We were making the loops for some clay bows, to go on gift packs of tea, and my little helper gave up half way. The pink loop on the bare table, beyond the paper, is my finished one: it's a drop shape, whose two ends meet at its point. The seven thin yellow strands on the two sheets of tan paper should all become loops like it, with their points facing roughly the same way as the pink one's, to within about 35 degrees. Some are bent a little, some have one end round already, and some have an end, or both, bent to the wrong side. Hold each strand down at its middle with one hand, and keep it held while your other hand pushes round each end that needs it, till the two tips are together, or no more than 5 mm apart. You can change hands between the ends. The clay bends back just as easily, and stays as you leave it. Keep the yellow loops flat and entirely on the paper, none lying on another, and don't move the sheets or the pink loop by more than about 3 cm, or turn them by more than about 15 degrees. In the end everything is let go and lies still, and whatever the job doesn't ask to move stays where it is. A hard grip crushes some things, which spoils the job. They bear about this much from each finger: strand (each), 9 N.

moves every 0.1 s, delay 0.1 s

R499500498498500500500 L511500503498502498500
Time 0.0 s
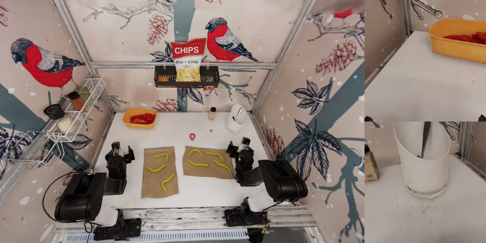C548 R592690380523517596597503476085 L413690366467523592594504533085

R498500497497499500500 L522501505495504496500
R496500495495499501490 L534499508493506493491
R495500494495498501490 L539497510492506492491
R494502494493498501495 L539500508490505491495
R493504493492498501494 L538507505488504491493
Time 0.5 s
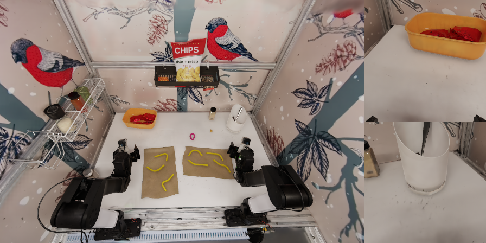C548 R592690378522521595597502477076 L426690369478530593597499523077

R492505493491498502494 L538509503487503491493
R492504493492498502500 L538507503487503491500
R493503494492499502493 L539505503487504491494
R493502495492499502493 L539505502487504492494
R493500495493498502500 L540507501487504492500
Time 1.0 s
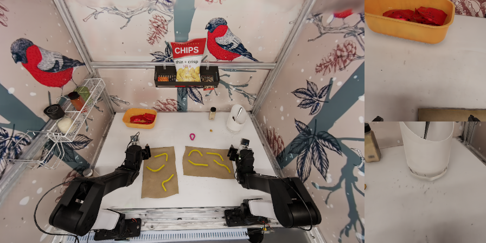C548 R590692374520531593598501479065 L444691372492545589599491514066

R495498497495499502500 L526509499490502494500
R495499497495499502494 L526511499489502494493
R494499497495499502494 L531510499489504493493
R493497496495498502500 L542506501489506492500
R494495498497498502500 L533504500492505493500
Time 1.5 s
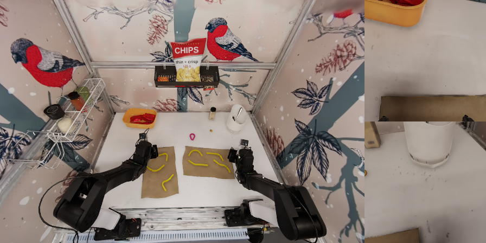C548 R588694371519539590598500480058 L458693372502556583598484509059

R494495497496499502493 L532506499491504493493
R493496496496499502493 L534507498489505493493
R493495495495498502500 L543506499488506492500
R495494497497499502500 L534504498491505494500
R495495497496499502494 L533506497491505494494
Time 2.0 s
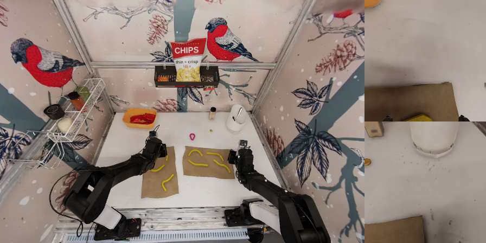C548 R586695368516545588598500482051 L474694372514563576597476502052

R494496496496499502494 L534507496490505493494
R493496494495499502500 L543507497489507492500
R494494497497499502500 L534504497491505493500
R495495496496499502493 L534504496491505493493
R495495495496499502493 L536505495490506493493
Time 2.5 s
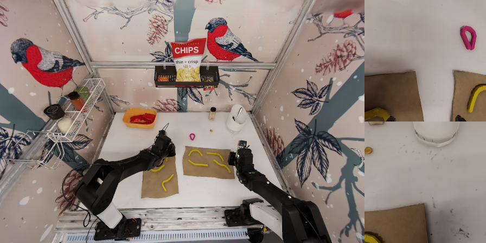C548 R585696365515551584599499483044 L487696370525569568595468497045

R493494493495499502500 L544506495489507492500
R494493496497499502500 L534505495491506494500
R494495495497499502494 L533505493490506494493
R495496494496499501494 L535506493489506493493
R493496493495499502500 L544506493489507492500
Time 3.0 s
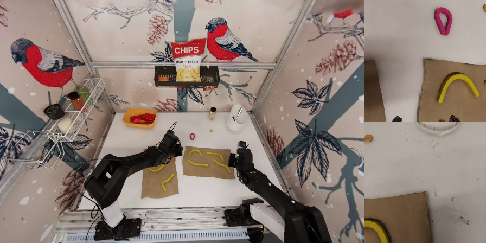C548 R584697362514557581599499484035 L501697369536573558591460494036

R493494492495499502493 L549507490488509491494
R493495491495499502493 L548507488487509491494
R494496490494499502500 L547506489487509491500
R493497490494499502494 L546506489487509491493
R493497489494499502494 L547507488486509491493
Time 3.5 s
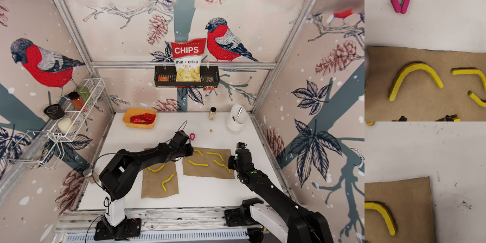C548 R582698357512564576599498486026 L519698366550575544585449490027

R493496489494499502500 L545508487486509491500
R494496489494499502493 L546505488487509491493
R494496489494499502493 L546502488488509491493
R494497489494499502500 L547500489488509490500
R493497488493499502494 L547502487487510490494
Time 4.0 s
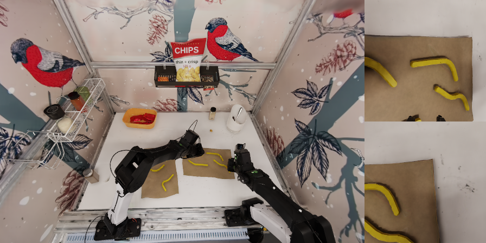C548 R580699352510571570599498488015 L538699363563573528577437489016

R493497487493499502494 L546506485486510490494
R493496488494499502500 L541508485487510492500
R493492489496499503500 L541509483486510492500
R493488490497499503500 L540508483486510492500
R493485492499499504500 L538507484487510492500
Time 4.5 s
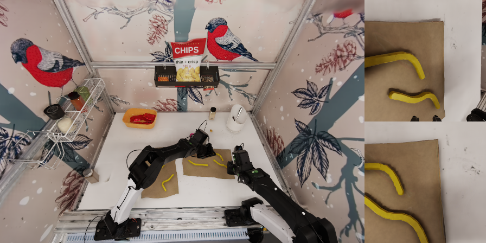C548 R578700347507576564600498490009 L555700360574566511567427489010

R493489492497499503491 L532507485488509493491
R495495491496500502491 L526507486489508494491
R496498492495500501500 L520506489490507496500
R497502494496500501500 L512508491493505498500
R498504497 L505511492495503499500
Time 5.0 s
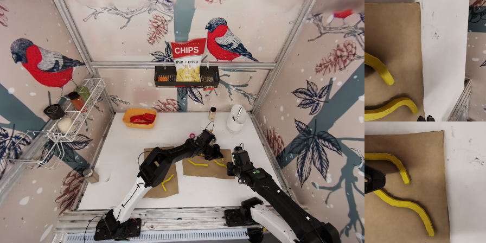C548 R576699344505579561600500492000 L566701356580560497560420492000

R498504498498500501500 L501514492496502501500
R499506498 L501516493496502501500
R500509497498500500500 L501517494497502501500
R500511497 L500520494497502501500
R500509498 L500520494497501501500
